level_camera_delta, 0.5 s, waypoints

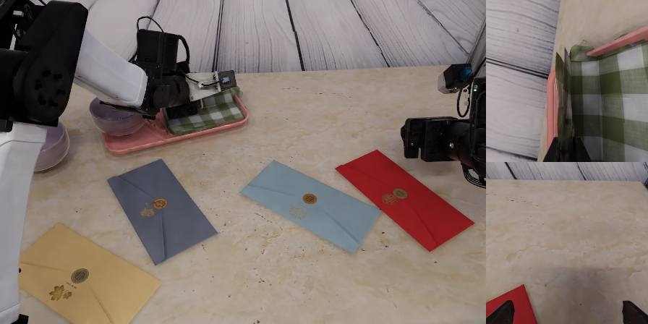R 331 431 558, 0 48 88, 100 -3 2, 88. L -104 448 729, 28 49 83, 19 81 -55, 9. Camera 516, 0 67 74, 100 1 0

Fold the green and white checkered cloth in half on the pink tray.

R500500500 L516491468526499507491
